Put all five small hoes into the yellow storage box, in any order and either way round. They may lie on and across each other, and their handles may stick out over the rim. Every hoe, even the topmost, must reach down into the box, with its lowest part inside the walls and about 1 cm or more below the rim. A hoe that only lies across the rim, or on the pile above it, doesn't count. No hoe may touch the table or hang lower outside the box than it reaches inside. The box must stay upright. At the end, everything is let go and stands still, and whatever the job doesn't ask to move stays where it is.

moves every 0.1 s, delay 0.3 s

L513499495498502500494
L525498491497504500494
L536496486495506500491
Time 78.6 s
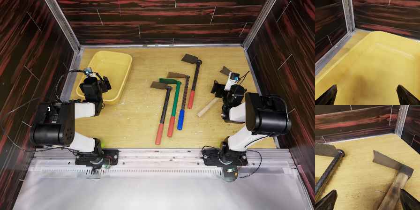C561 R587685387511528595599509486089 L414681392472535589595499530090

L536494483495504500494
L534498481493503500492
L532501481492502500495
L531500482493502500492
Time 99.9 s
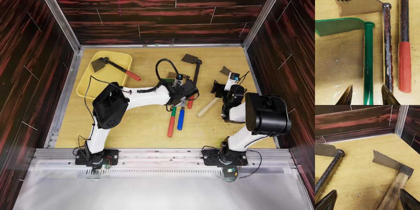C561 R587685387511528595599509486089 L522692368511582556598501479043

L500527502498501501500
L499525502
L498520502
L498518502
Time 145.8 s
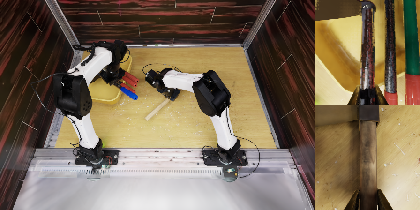C561 R522702380538586535571498430024 L438680382474596509574513566020

R507499501502501496490 L500501520509501494490
R506499501502501496490 L499500520509501496490
R506499500502501496490 L498497518508501497490
R506499500502501496490 L497493518509501498490
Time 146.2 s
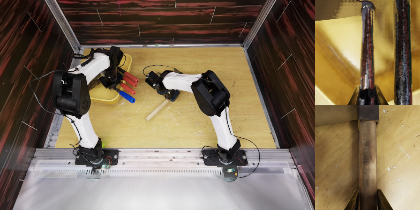C561 R522704381539584539571500429024 L436689382481598507574510566020

R506498500502501496490 L497493516507501498490
R505498500501501497490 L497494514506501499490
R505498499501501497490 L497494513505501499490
R504497499 L496494512505501499490
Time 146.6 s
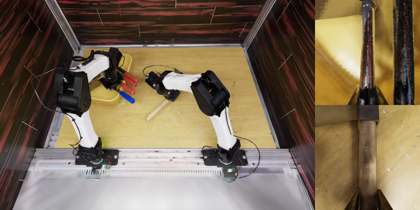C561 R523704381539583539571500429024 L435693385483598509574507567020

R504497499 L496494512505501499490
R503497499 L496494513505501499490
R503497500 L498494511505501499490
R502497500 L499493510504501499490
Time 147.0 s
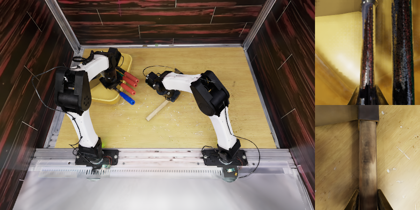C561 R523704381541583539570500428024 L434695387483598510574506567020

R501498500 L501492509504501499490
L501492508504501499490
L501492508504501499490
R499499501 L501492508504501499490
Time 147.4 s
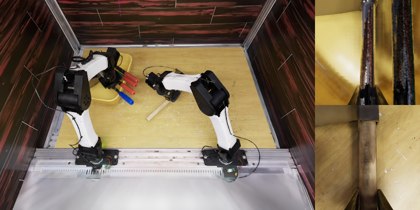C561 R524704381542582539569499428024 L433695388483598510575506566020

R498499501 L501492508504500499490
R498499501 L502492507504500499490
R499499501 L502492507504500499490
R498499501 L502493506503500499490
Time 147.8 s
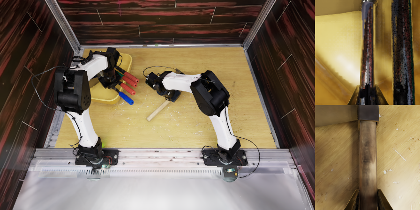C561 R524704381543582539569498428024 L432695388484598511575505566020

R498499501 L502493506503500499490
R498499501 L501493505
R499499501 L499493503
L498494502
R499499501 L497495502
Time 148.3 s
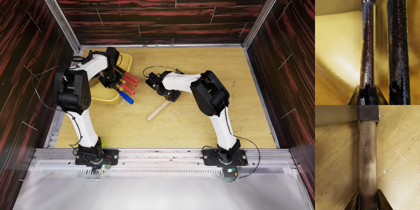C561 R524704381543582539569498428024 L433695389485598512575503566020

R499499501 L497495502
R499499501 L497495502
R499499501 L497496501
L497496500
L498497500
L498497500
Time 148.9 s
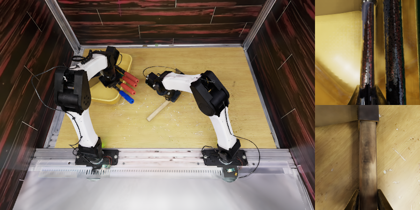C561 R524704381543582539570498428024 L434695390486598512575502566020

L498497500
L499497500
L499497500
L500497499
L500498499
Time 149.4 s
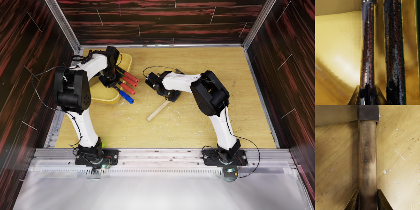C561 R524704381543582539570498428024 L433694390485598513575503566020

L500498499
hold
hold
hold
hold
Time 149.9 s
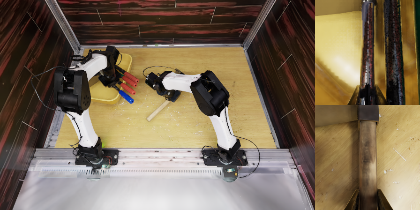C561 R524704381543582539570498428024 L433694390485598513575503566020

hold
R499499501500500500517 L500501499500500500514
R499499500500500500517 L500501499500500500507
R499499500500500500515 L500501499500500500506
R499503497 L502504499
R499504496497500501500 L502507498
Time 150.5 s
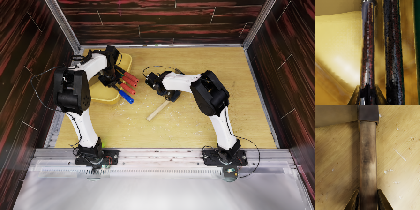C561 R524703381543581540570499428032 L433693390485598514575502566025

R499504496497500502500 L502508498
R499504496497500502500 L502507498
R500488496 L502492498
R500472496 L502476498
R508456494498497501500 L505454499499502499500
R516445492499495501500 L509439498499504499500
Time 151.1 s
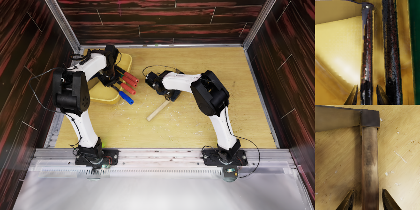C561 R524703382543581541570499428039 L432692390484598515575502566027

R527453487499492500500 L519443493500509499500
R534469483498490499500 L527453486499513499500
R532490485496492497500 L526472483497513500500
R530496487496490497500 L530480485499515500500
